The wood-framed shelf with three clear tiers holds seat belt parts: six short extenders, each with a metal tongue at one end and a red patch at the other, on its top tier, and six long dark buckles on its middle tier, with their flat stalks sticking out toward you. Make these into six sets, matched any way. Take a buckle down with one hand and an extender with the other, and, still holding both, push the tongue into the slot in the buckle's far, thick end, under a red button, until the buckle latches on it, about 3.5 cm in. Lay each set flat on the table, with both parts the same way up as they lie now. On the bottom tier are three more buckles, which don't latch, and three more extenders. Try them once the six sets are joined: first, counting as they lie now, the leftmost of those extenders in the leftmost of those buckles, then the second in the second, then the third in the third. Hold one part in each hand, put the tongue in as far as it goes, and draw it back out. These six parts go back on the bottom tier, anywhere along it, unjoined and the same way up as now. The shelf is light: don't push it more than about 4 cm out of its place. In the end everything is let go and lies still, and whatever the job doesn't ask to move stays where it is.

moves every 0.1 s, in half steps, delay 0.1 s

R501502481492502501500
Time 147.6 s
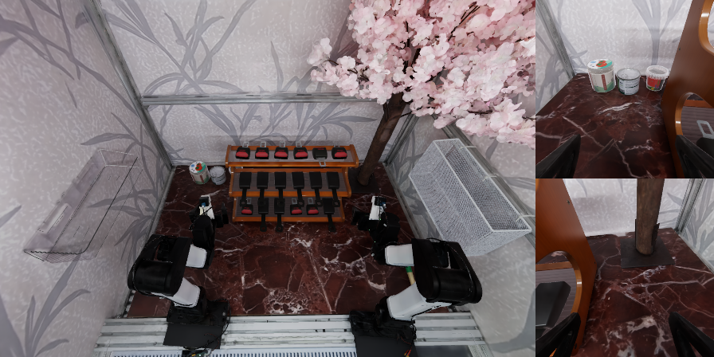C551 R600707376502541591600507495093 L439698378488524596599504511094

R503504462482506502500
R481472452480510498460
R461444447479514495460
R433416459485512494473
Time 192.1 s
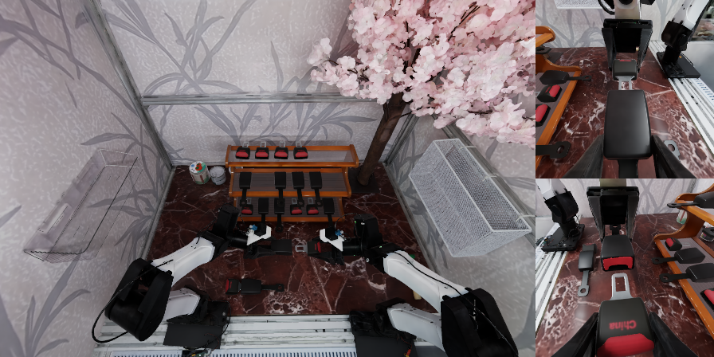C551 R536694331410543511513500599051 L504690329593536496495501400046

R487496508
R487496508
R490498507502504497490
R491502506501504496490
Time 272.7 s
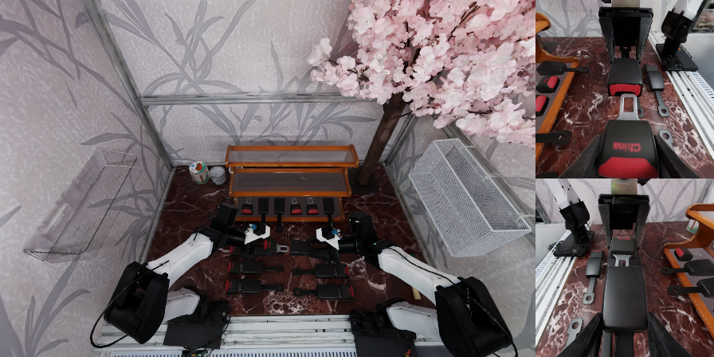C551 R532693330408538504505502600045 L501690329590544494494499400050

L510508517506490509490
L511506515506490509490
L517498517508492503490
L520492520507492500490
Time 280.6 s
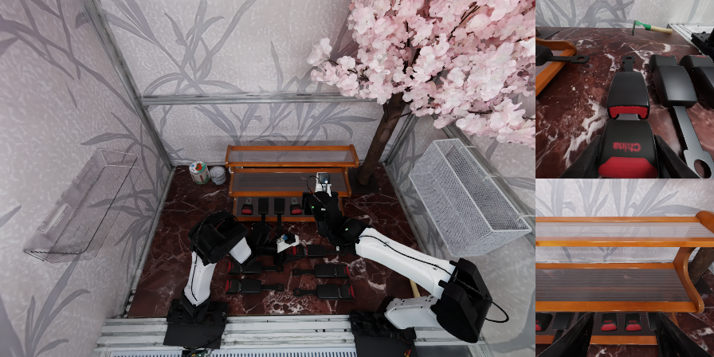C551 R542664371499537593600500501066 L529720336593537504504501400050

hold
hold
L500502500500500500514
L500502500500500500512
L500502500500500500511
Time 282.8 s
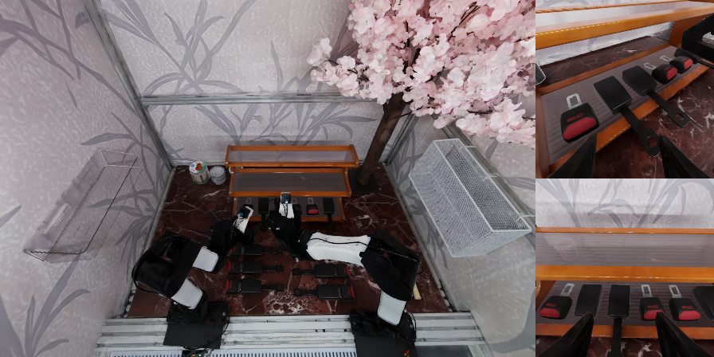C551 R513694371498538592600500502066 L481706366550537578584501446061

R414590499503506502500 L346486556499416502500
R427580499502506501500 L363486549502426501500
R453552500503504500500 L402480540503448500500
R470534501 L438474534506468499500
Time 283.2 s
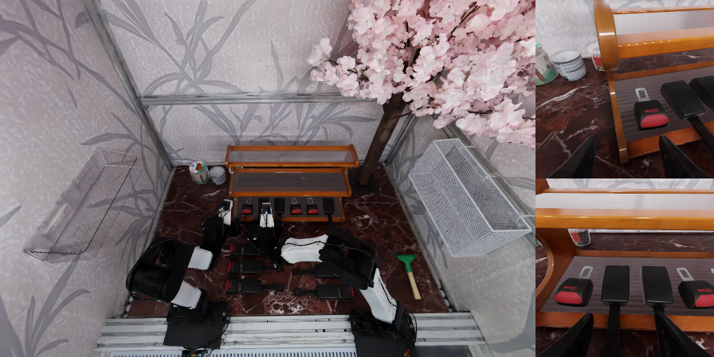C551 R497709371497538592600500503066 L460705374517538591598502480061

R490518500 L465480521506480499500
R497508500 L478484514504486501500
R501504498 L480488510502490501500
R504506498 L483488510502490501500
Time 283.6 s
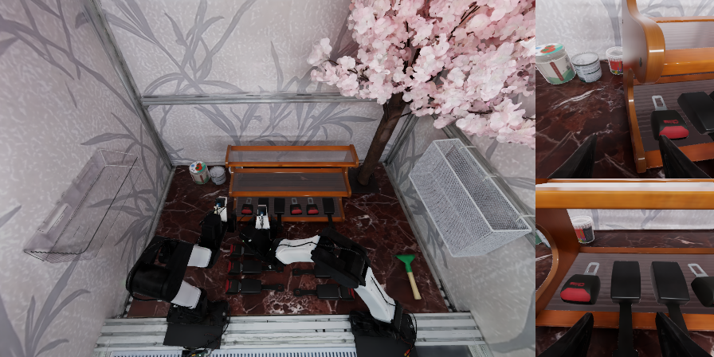C551 R494712371497538593600501503066 L456704376511537592599502488061

R504506498 L485488511502490501500
R502506497 L485486511504492501500
R502508497 L487486508504492501500
R502508497 L489490505503494500500
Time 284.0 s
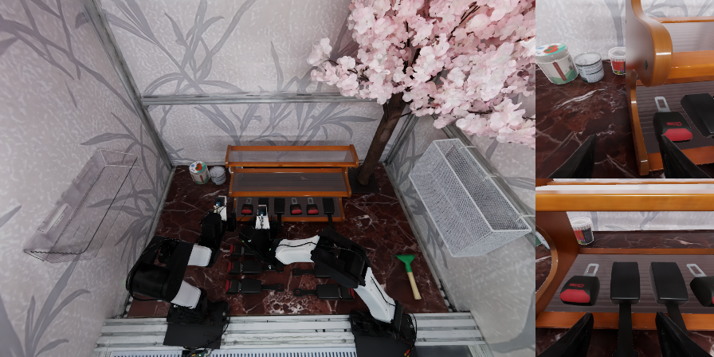C551 R494712371498537593600501502066 L455703377509537592599502490061

R503504500 L495492504
L498492503
hold
hold
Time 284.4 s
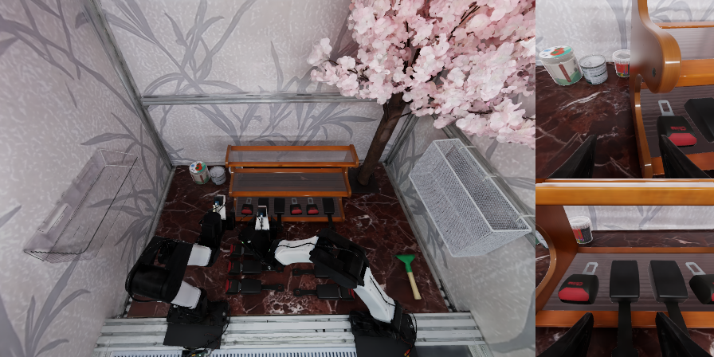C551 R494713371499537593600500501066 L454702378507536593600502492061

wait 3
R497508518499496502500
R491514536501494506500
R492526551499494504500
R496534564499494502500
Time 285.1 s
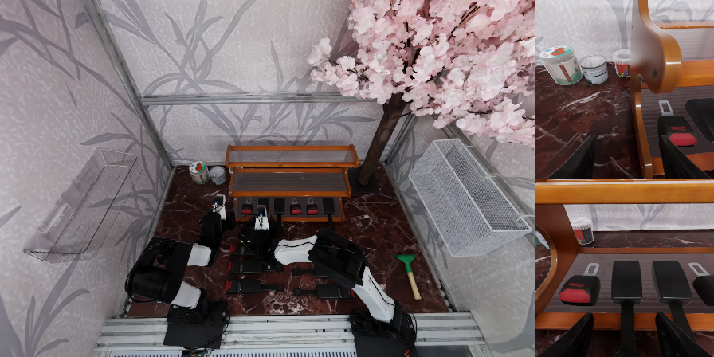C551 R494714373498536593600501501066 L454702378507536593600502492061

R501530553498496499500
R502524538498496499500
R496510519
R492502511
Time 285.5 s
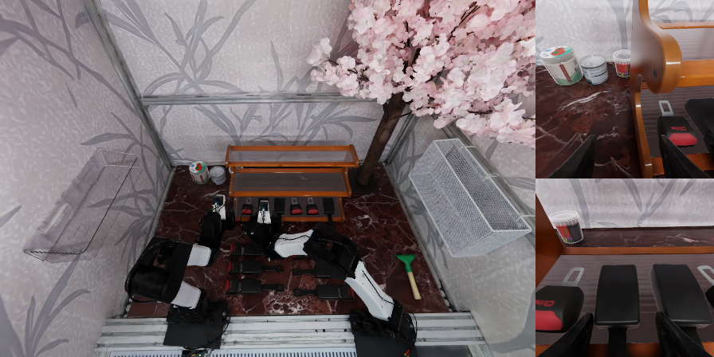C551 R496719381501537593600500499066 L454702378507536593600502492061

R491504506
R492506504
R492504501
R492504501
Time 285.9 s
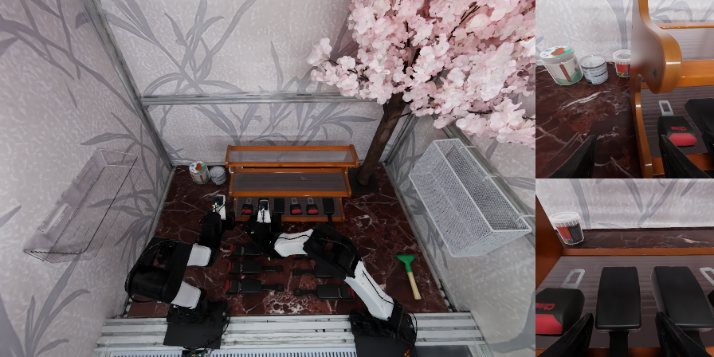C551 R496719382500537593600500500066 L454702378507536593600502492061

R493504503
R494504501
R497504500
hold
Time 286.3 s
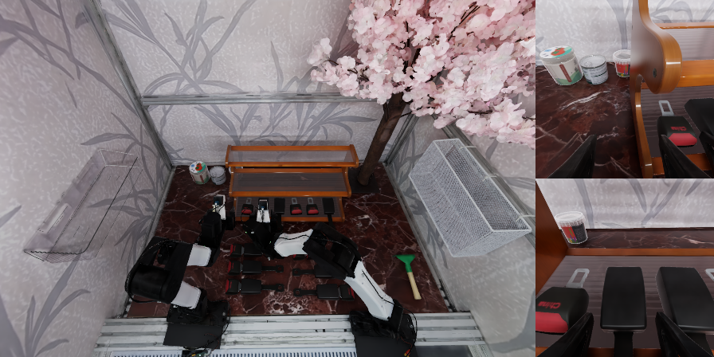C551 R495719382498537593600501502066 L454702378507536593600502492061

hold
hold
R501504498
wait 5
R503502500500502500460
